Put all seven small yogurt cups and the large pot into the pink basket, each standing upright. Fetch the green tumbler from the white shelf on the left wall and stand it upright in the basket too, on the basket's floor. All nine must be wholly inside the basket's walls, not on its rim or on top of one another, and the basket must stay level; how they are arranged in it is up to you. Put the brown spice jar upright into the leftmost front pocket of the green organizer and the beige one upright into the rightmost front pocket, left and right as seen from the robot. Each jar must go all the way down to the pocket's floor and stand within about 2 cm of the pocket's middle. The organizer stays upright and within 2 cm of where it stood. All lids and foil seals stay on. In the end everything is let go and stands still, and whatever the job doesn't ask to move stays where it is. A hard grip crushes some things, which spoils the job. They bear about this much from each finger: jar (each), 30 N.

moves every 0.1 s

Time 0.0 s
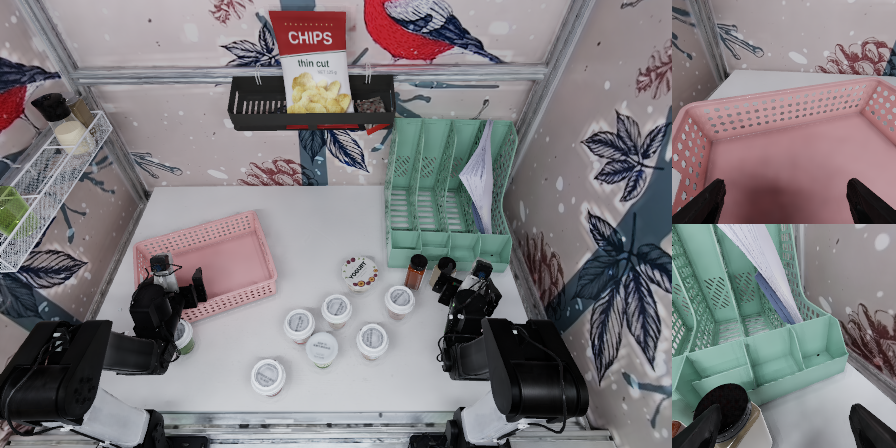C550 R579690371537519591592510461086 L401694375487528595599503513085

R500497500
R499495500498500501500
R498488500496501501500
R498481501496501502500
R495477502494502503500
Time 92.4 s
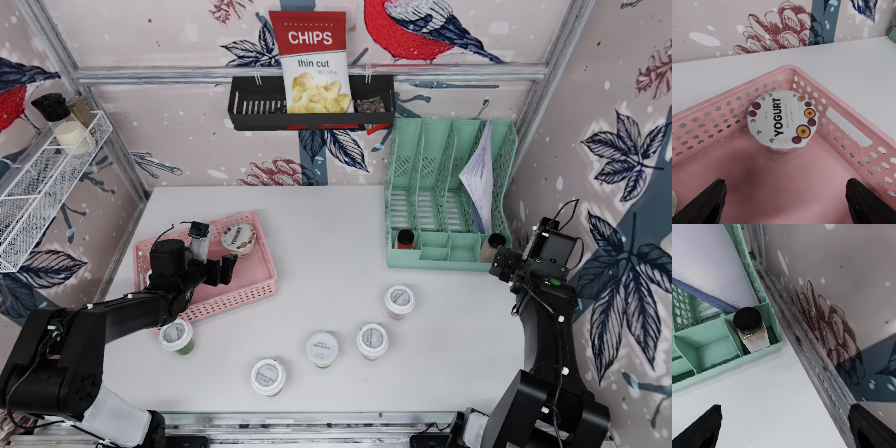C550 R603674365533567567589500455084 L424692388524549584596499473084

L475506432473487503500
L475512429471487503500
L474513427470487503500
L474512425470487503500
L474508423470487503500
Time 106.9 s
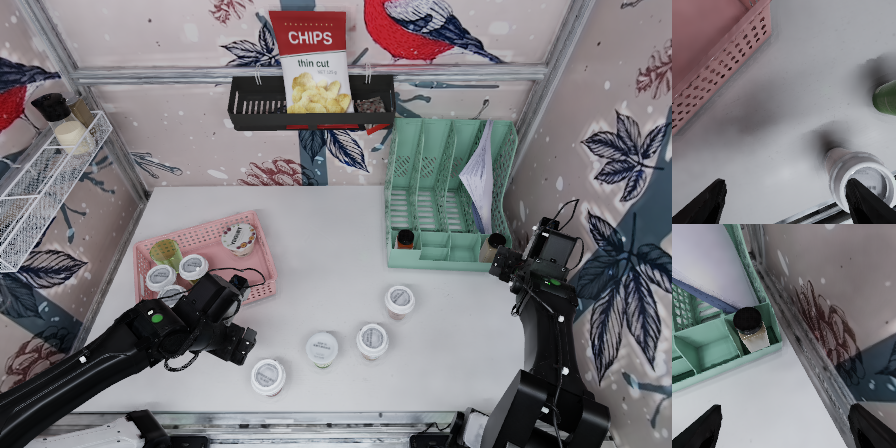C550 R603674365533567567589500455084 L446687329518592536588501453084

L534499450499544500500
L530499455499540500500
L523499464499531500500
L517499472499524499500
L510499484499514499500
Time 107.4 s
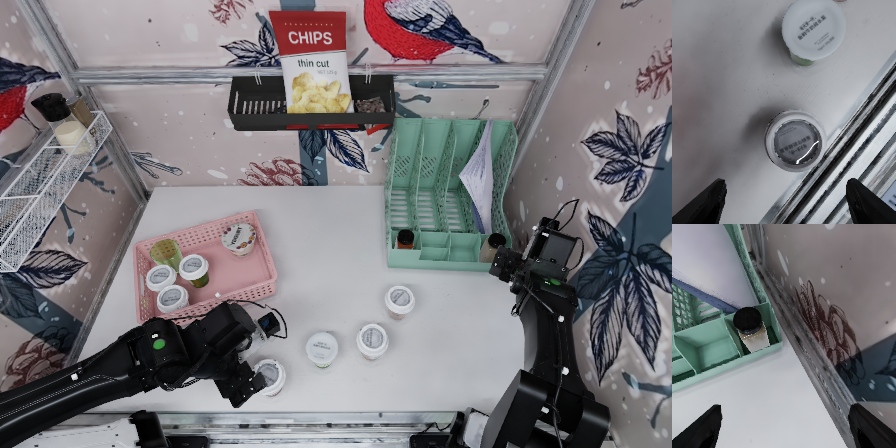C550 R603674365533567567589500455084 L457686314530592524559502419084

L505499493499507498500
L503498497500503498500
L502498498
L502498499
L502498499
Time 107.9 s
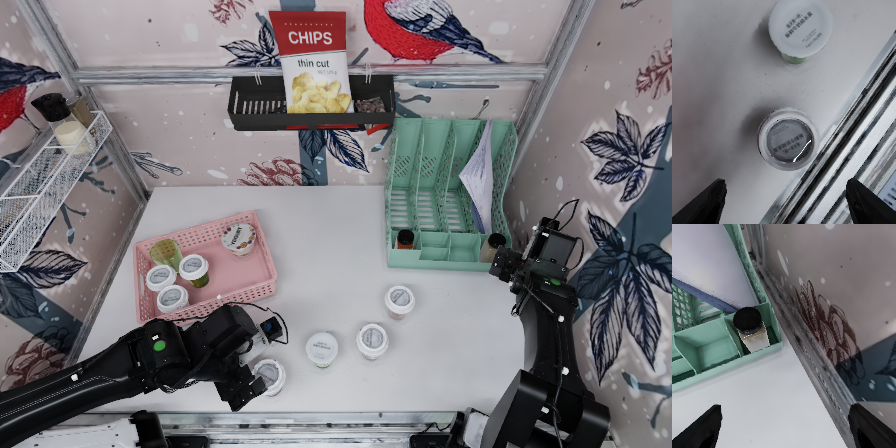C550 R603674365533567567589500455084 L457687313531592522556502417084

L502498499
L502498499
hold
hold
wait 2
L503509502
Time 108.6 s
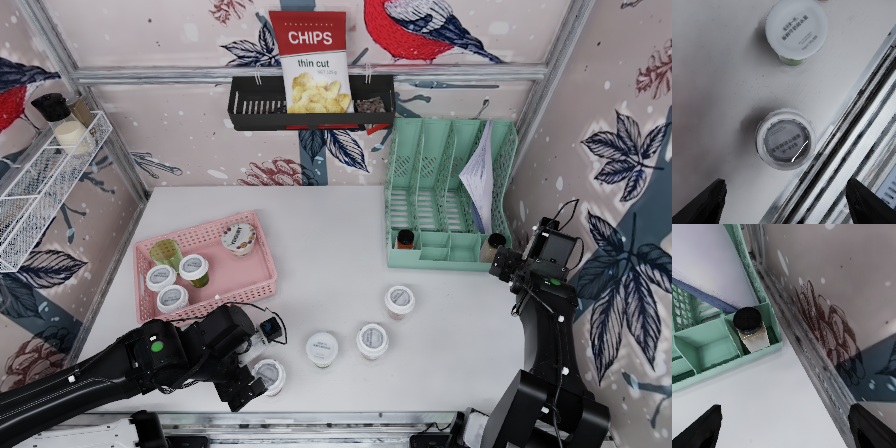C550 R603674365533567567589500455084 L458686313532592522555501417084

L506517504
L509527506
L513531508
L513528508
L512522508
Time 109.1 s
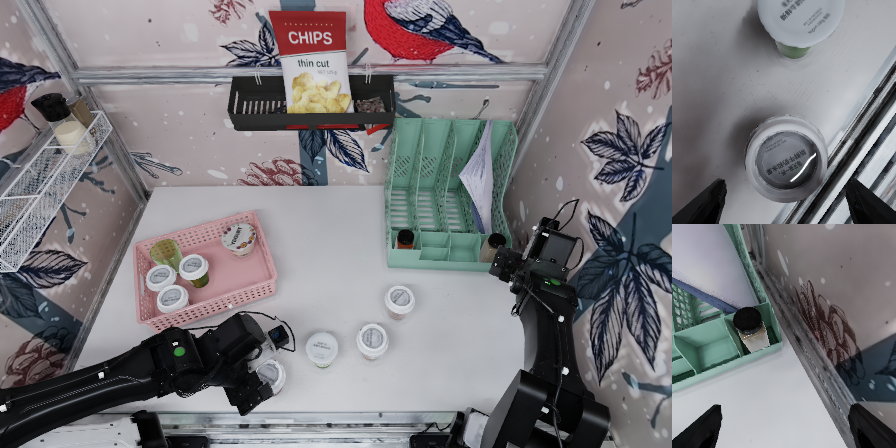C550 R603674365533567567589500455084 L459697314531593521555501416084

L511517507501500497500
L510517506
L508518505
L506517505
L505511505
